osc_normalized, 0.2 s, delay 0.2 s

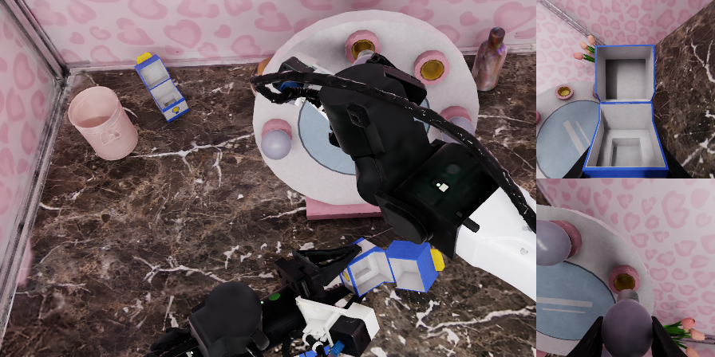R 431 -17 313, 93 6 -37, 35 -47 81, 42. L 239 -2 178, 59 -80 -14, -58 -28 -77, 46. Camera 4 1 856, 47 15 -87, 7 -99 -13

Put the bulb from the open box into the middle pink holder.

[0.034, 0.013, -0.017, 0.000, 0.000, 0.000, 0.23, 0.001, 0.003, -0.002, -0.165, 0.236, 0.042, 0.04]
